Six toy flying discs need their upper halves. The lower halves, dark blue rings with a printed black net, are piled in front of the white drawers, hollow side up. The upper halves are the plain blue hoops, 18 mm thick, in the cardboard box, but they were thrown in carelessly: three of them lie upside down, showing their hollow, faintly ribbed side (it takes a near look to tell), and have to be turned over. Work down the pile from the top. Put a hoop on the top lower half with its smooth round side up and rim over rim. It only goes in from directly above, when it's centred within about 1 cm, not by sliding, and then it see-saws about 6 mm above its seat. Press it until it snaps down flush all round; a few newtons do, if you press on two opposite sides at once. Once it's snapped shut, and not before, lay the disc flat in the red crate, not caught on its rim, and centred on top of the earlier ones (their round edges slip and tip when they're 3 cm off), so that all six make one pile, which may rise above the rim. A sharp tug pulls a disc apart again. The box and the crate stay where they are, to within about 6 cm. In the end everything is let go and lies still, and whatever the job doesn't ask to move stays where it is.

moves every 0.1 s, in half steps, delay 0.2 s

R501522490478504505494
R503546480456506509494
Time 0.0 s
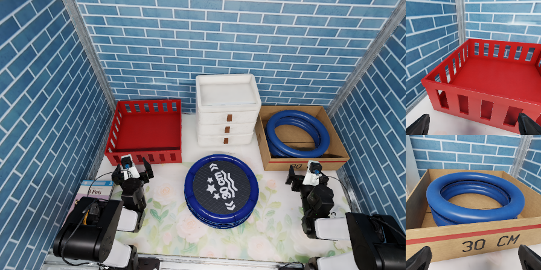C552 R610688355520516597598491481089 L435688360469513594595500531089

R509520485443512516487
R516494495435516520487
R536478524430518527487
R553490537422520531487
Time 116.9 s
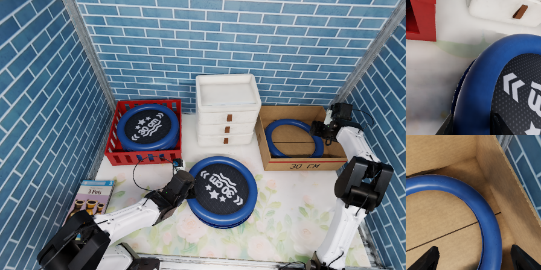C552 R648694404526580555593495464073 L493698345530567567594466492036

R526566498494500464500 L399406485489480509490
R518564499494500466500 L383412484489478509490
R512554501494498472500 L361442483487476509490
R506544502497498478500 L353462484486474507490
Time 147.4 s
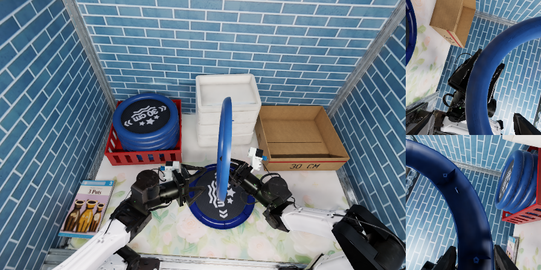C552 R524658345425484564502596526037 L509660327590514541502404528079

L553474513504492494500
L547464515505492492500
L541462515505492490500
L529464516505492490500
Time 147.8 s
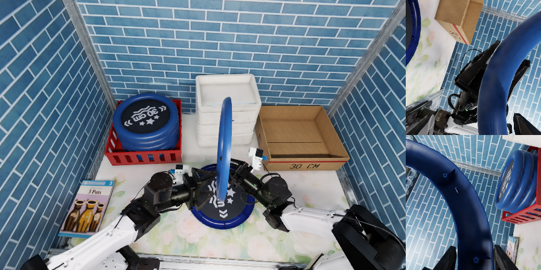C552 R524658345425484564502596526037 L518664324591518538507405530079

L521466517503492490500
L513466515503494492494
L509468513501494492494
L507470512501496492487
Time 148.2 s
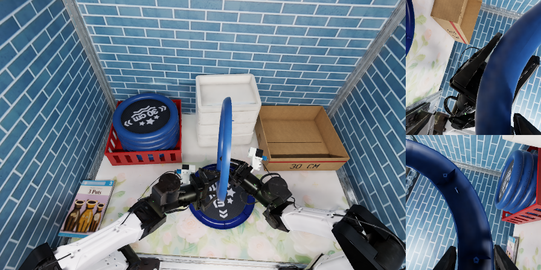C552 R524658345425484564502596526037 L521663325591517539506404529077

L507474512501496492487
L507476512502496494487
L507482510500496494487
L505486508500498496487
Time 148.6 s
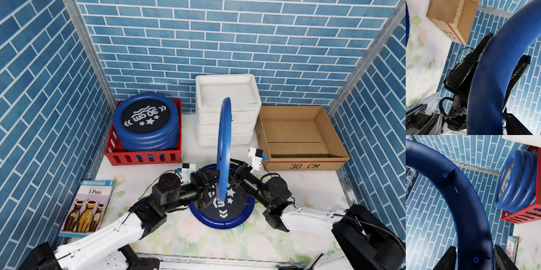C552 R524658345425484564502597526037 L522662325591515540504404528061

L502490504500498496487
L502494502500500498487
L500500502500500500487
L500504500498500502487
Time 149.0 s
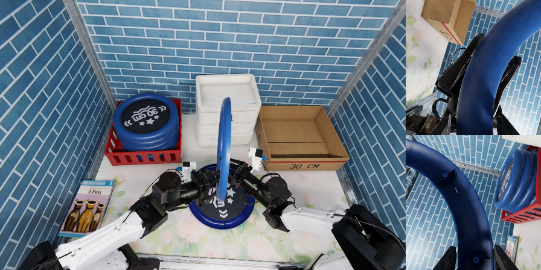C552 R524658345425485564502597526037 L522659326590513541501404527039

L500504500500500502487
L500504498500500502494
L500502500500500502494
R500498500500500500535 L500502500500500502494
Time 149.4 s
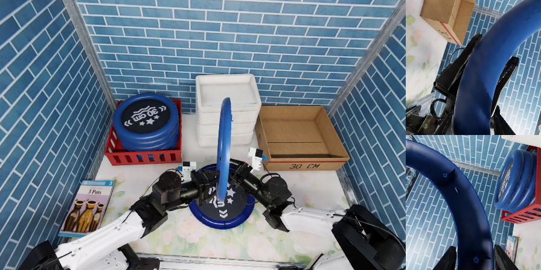C552 R524658345425485564502597526037 L522659326590513541501404528038

R500498498500500500535 L500502500500500502504
R500502498498500498524
R500504498 L500488500
R506512496495498492500 L500488500506502498504
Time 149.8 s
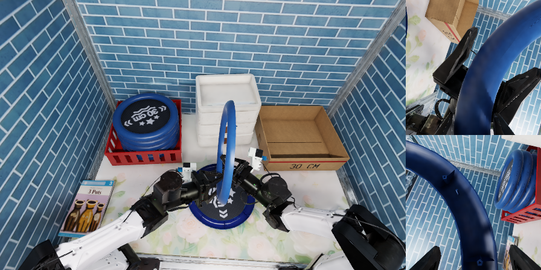C552 R524658345425484564502597526071 L522662326590516540504405530037

R513520491493496486500 L500490498506502500500
R537532486488496475500 L492508499507504508500
R555542482486494465500 L484524499509508517500
R577554485483492453500 L464554502512510533500
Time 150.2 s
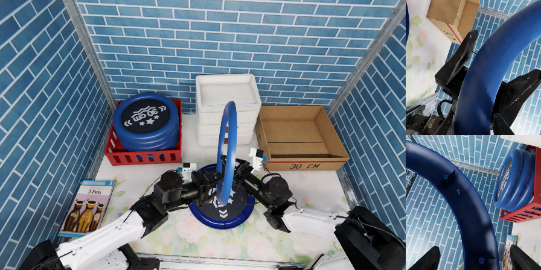C552 R525658344425487564504597525071 L522662326590517540505404529037

R587568488478490445500 L446576506515514547500
R598584502476490435500 L429590513518516561500
R601592509471490432500 L419600513519518569500
R605586519473490430500 L417596515519518575500
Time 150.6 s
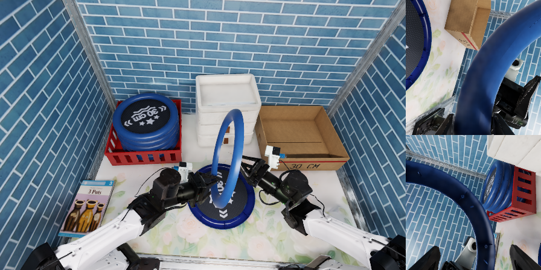C552 R543660345426505567525595520071 L515672329586533539525406523037

R608572521475490431500 L417598517519518577500
R603568513475494429500 L419596521517516579500
R597572508473496428500 L418592527517514579500
R577580487469500424494 L420580529517510579500
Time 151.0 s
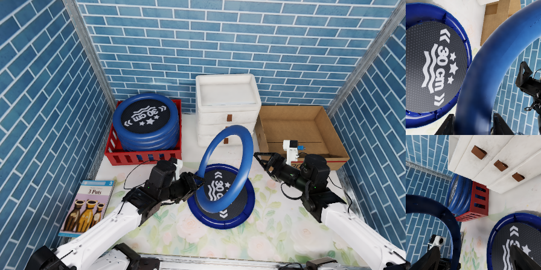C552 R564666353437533570555583510071 L502684334572558539558420512037

R568582471469504420494 L422570533517508579500
R553580450469508418487 L426562533519506579500
R542574437470510416487 L430558535519506581500
R533564430473510418487 L440554532517504579500
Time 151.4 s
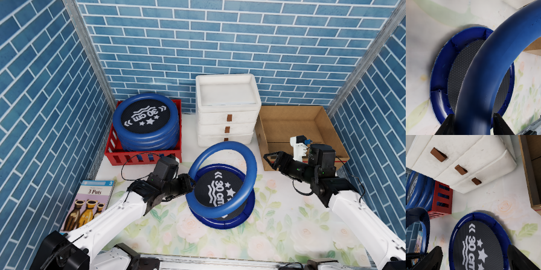C552 R573674353456560566580560500062 L492694339548577542584447502037

R534550432477512419487 L450548531517504577500
R522538444481512429487 L468542524514502565500
R511534455486512437487 L479538521512500553500
R488534471489512451487 L503532512508498536500
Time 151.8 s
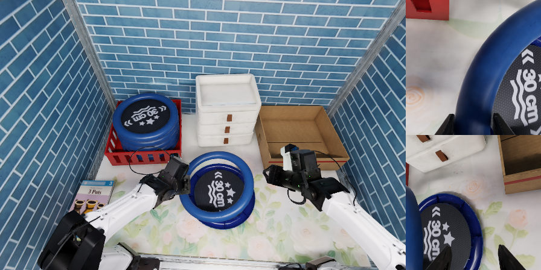C552 R572683343481579558596527495042 L487702344520586547598481494037

R473536484490512463487 L518526507506496524500
R463530492492510474487 L528520504505494512500
R460522499495510480489 L532514504502492504500
R470512500495508486494 L522510505502490500500
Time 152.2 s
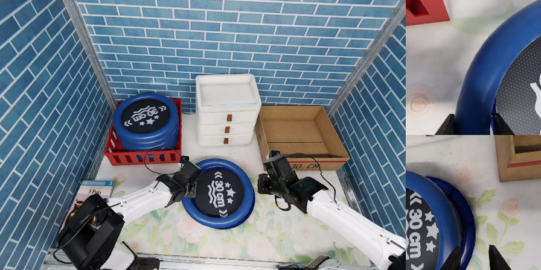C552 R564688339497584554600507495023 L491707344508587548599497488037

R480508499495506488500 L514508503502490500500
R498504498495506492500 L502506502502490500500
R506502496497504492500 L496506502500490500500
R510502493495504492500 L494504504500490500500
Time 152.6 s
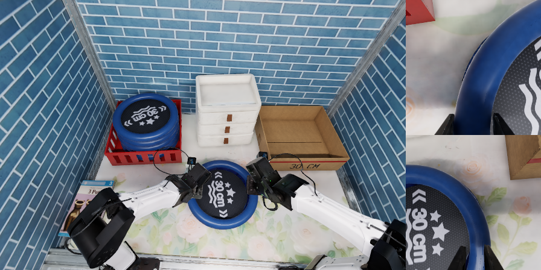C552 R559690340500584554600503495017 L495708344508587549599498488037

R510502493495504492500 L494504504500490500500
R510502493495504492500 L492504503500492500500
R510502493495502492500 L490504501500492500500
R508502495496502494500 L492504501500492500500
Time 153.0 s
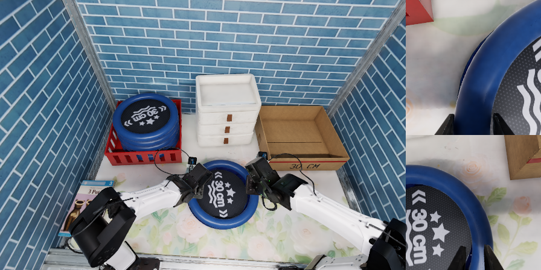C552 R559690340501584554600503493017 L495708344508587549599498489037

R506502496 L492504501500494500500
R504500498 L494506498
L496504498
L496504496
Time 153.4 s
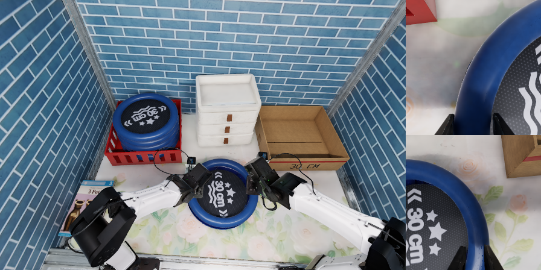C552 R560690340504585552600500493017 L495708345507587550600497491037

L496504496
L498504496
L498504496
L498504496
L496504498
hold
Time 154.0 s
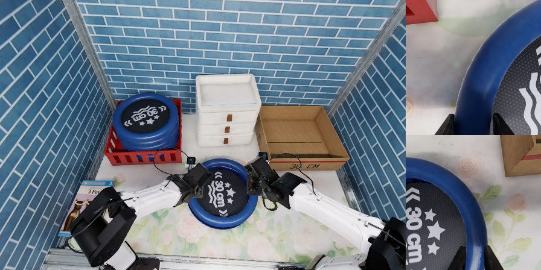C552 R560690339504585552600500492017 L495708345506587550600497492037

hold
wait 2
R498504498498498500500 L504504504500502500490
R498506496494498500500 L507510508500502498490
R498512494488498501500 L505522510
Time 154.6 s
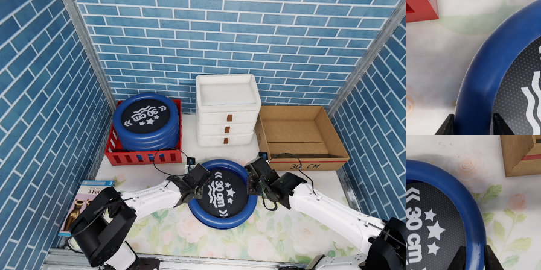C552 R560690339504585552600500492017 L495708344506587549600498492037

R497518492484498501500 L505530510498502496490
R499526490476498504500 L501534508
R501530488472498504500 L501534508496502496490
R503532488470498504500 L504526504
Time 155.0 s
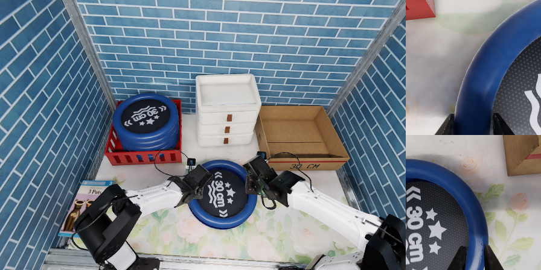C552 R559692339504587548600499493017 L494712345506587549600498493037

R501532484470496504500 L506520502498502498490
R501532482470496504500 L506512500498502498514
R501530484468496502500 L504510498496502498514
R501530484468496502500 L499508490492504501510
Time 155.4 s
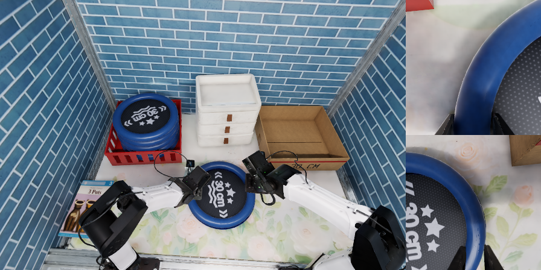C552 R559695340503593538600500491017 L494716346506587549600498493039

R501530482468494502500 L493510482486504505500
R503530478468494504500 L488504471474504508500
R503530478468494504500 L486494463462504508500
R503530480468496504500 L488476465452504509500
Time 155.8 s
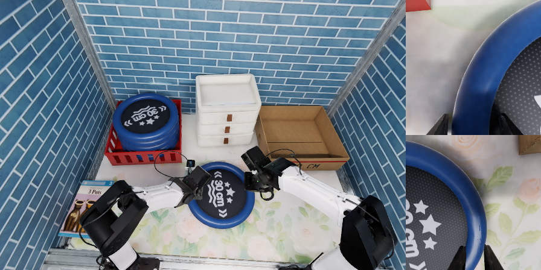C552 R559699340502596526600500491017 L494716345506588547600498492049

R501530480466496504500 L487466461444504508500
R501528480468496504500 L487470459439506510466
R503528480468494504500 L485480455433506510466
R503528480470494504500 L487498459435506510482
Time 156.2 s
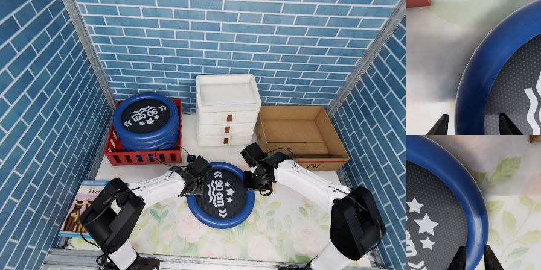C552 R559702341501599515600501491017 L495709346506595532600496494033

R501530484472496504500 L488508465440506508500
R501534486478496503500 L490518471454506505500
R499536486482496503500 L494522476464506504500
R501540488488496503500 L497530480476504502500
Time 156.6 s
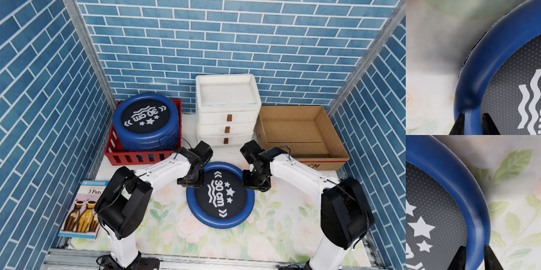C552 R559706342500600507600501491017 L496708347504599512600497494016

R499544492492498505500 L501534488486504501500
R499554492494498504500 L499542488490504499500
R503564486492498503500 L497552488492502499500
R505574478488498501500 L493564480488502501500
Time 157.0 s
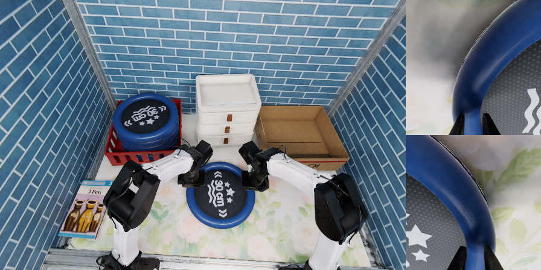C552 R558710343499600505600501491017 L496712347503600505600497494016

R506588474486498499500 L491578479486502503500
R510582467484498499500 L488578475482502505500
R513570461482498497500 L486572469480502507500
R515544459480496495500 L486550473484502505500
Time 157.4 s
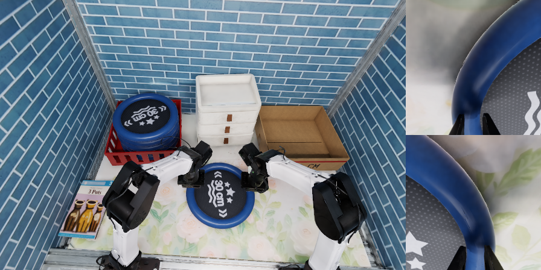C552 R559712343499600505600501491017 L496713347504600506600496493016

R519518453476496494500 L488528475488500505500
R527478460482496493500 L495504488504498496540
R536440472489494493500 L502482500517496487540
R556404492508492495533 L505468508539492477521
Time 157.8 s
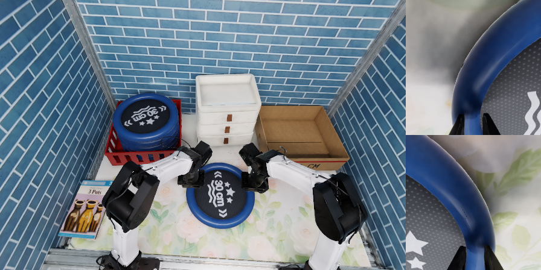C552 R559712342500600505600501492017 L496713347505600507600495493025

R573376515528492498533 L514446523558488466500
R600366526542492497518 L518444529570486461500
R614374529548492493500 L520452533572486461500
R611404519542494491500 L520468531566486464500
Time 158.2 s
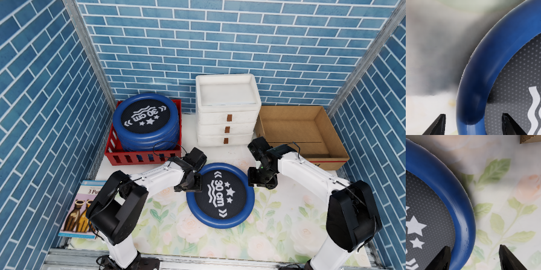C552 R566698344500599513600501492049 L494712345514596524599487495055

R599428510534494492500 L518476531564486464500
R568458504522494493500 L516484531558488466500
R544474501514494495500 L514488529554490466500
R522492497506494498500 L514494525546492473500
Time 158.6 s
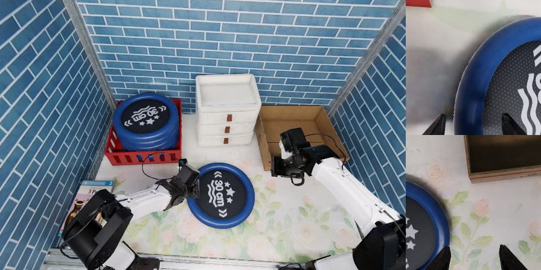C552 R583680348502593536600501490049 L494713345524583551597475495055

R510502493 L513500519539494477500
R505506492 L513512515525496484500
R503504492 L507518510515498489500
R503504492 L504516506508498493500
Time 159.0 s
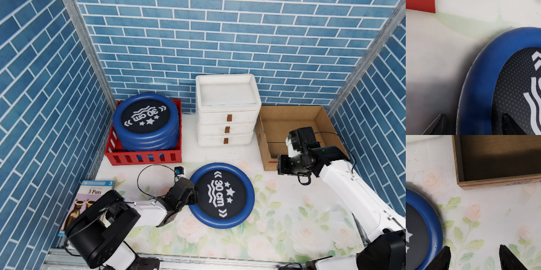C552 R587678349503592540600500491049 L493718345530570565594467493055

R503504492 L500526494500500500500
R501502492 L495528488494500504460
R498500496 L493530484490502507460
L493522482490502507463
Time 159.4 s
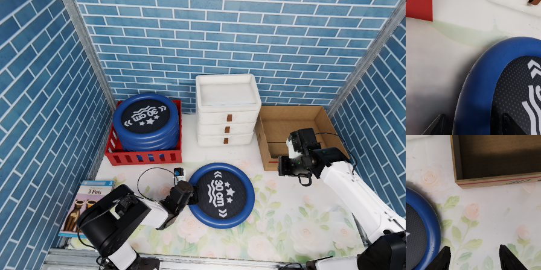C552 R588678348504592540600499492049 L494719347532563571593463491036

L489522483491502509465
L489520483491502509465
L489520483489504511465
L487518481489502511490
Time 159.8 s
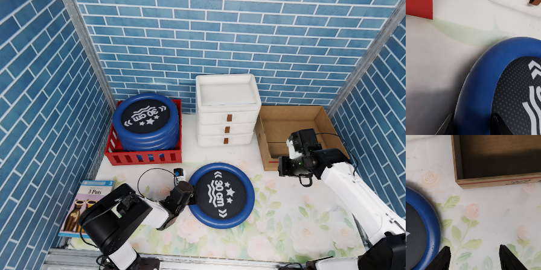C552 R588678348503592540600500493049 L495719347532563571592462492035

L487514479487502511490
L486504477487504513490
L487494479487504513490
L491482483489504511490
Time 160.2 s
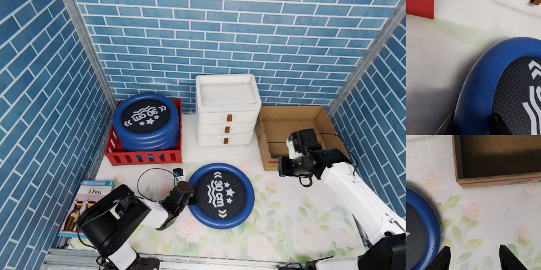C552 R587678348503592540600500493049 L494718346531564570593463493035

L495472488493504509490
L502468496496504504490
L508466503500504500490
L512470507
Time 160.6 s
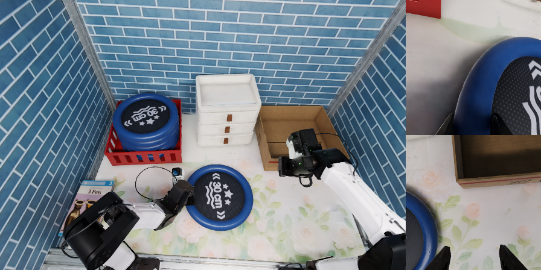C552 R587678348503592540600500493049 L492715344529568567594466494035

L515474509504504496490
L515476509506504496490
L515476509506504496490
L515476509506504496490
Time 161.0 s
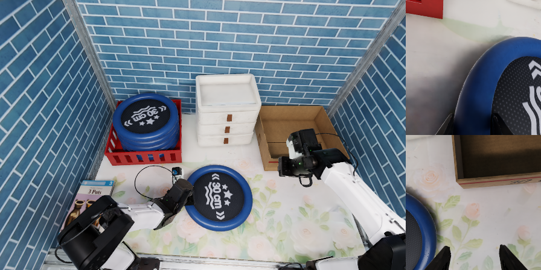C552 R587678348503592540600500493049 L492715344528569567594467494035

L515476509506504496490
L515476509506502496490
L515480509504502496490
L511484507
L506492504
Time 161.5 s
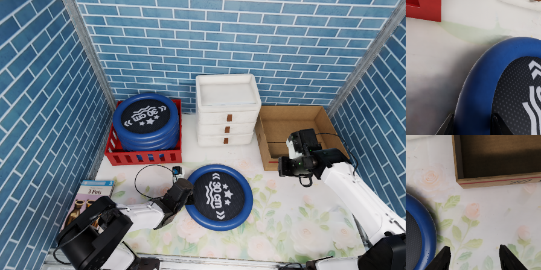C552 R587678348503592540600500493049 L493713345529568567594467493035

hold
hold
hold
L498500494496500500490
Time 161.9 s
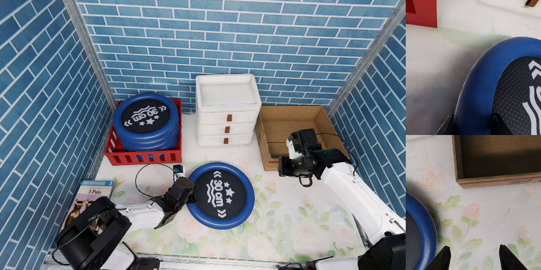C552 R587678348503592540600500493049 L493712345530567568594466493035

L493498488492500505490
L483478485490500507490
L477458483491498509490
L467424484491496509490
L457404485489492509490
